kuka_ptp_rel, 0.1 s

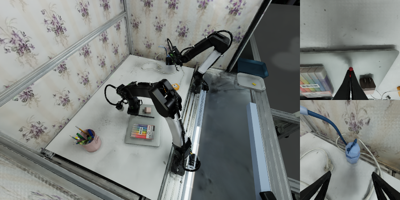R joints -9 74 23 6 44 33, 268 -453 95, 44 -75 -50, -86 -50 0, 93. L joints -22 116 84 -58 3 -35, 346 163 45, -1 -4 -100, 25 -97 4, 5. Camera 82 574 770, 23 -59 -77, -93 -36 0

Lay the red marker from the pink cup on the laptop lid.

R: GRIP(94.6)
L: PTP_REL {A1 0.04, A2 0.14, A3 -0.01, A4 -0.04, A5 0.02, A6 0.02}
L: GRIP(24.1)
